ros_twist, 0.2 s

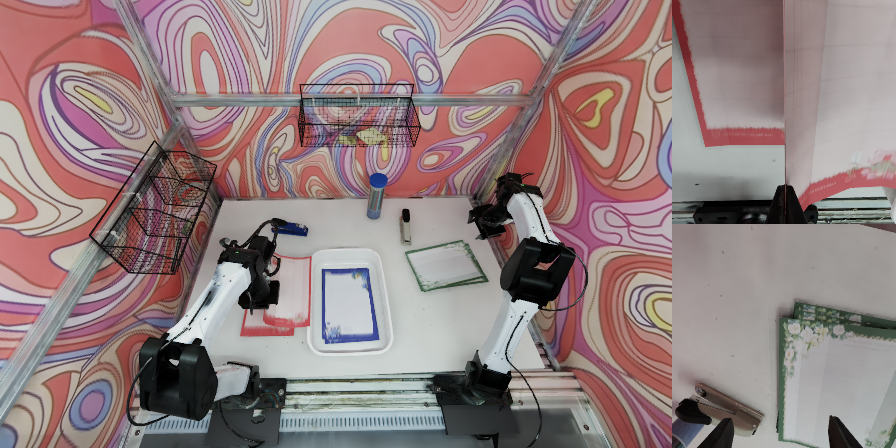R 457 -417 137, 28 8 -96, -93 -24 -30, 59. L 202 264 122, 0 -1 -100, 2 -100 1, 1. Camera -123 64 882, 64 0 -77, -1 -100 0

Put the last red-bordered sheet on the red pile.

right_twist: {linear: {x: 0.000, y: 0.000, z: 0.000}, angular: {x: 0.00, y: 0.00, z: 0.00}}
right_gripper: {position: 0.059}
left_twist: {linear: {x: 0.001, y: 0.070, z: -0.093}, angular: {x: 0.00, y: 0.01, z: 0.01}}
left_gripper: {position: 0.000}
